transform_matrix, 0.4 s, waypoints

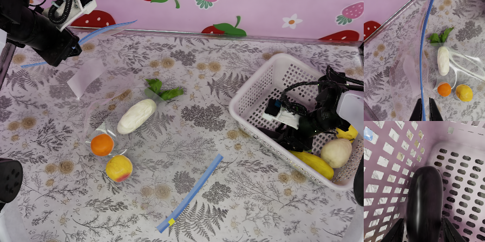R 382 -253 31, 3 51 -86, 95 -29 -13, 46. L 420 229 311, 40 -29 -87, -66 -75 -5, 8. Camera -17 4 839, 48 0 -88, 5 -100 2
right matrix: 0.313 0.949 0.035 0.382 0.814 -0.287 0.505 -0.253 0.490 -0.130 -0.862 0.031; gripper: 0.046
left matrix: 0.637 -0.659 0.400 0.420 -0.593 -0.750 -0.292 0.229 0.493 -0.051 -0.869 0.311; gripper: 0.008

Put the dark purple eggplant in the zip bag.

right matrix: 0.318 0.947 0.040 0.385 0.809 -0.293 0.509 -0.249 0.494 -0.130 -0.860 0.029; gripper: 0.045
left matrix: 0.637 -0.659 0.400 0.420 -0.593 -0.750 -0.292 0.229 0.492 -0.051 -0.869 0.311; gripper: 0.000
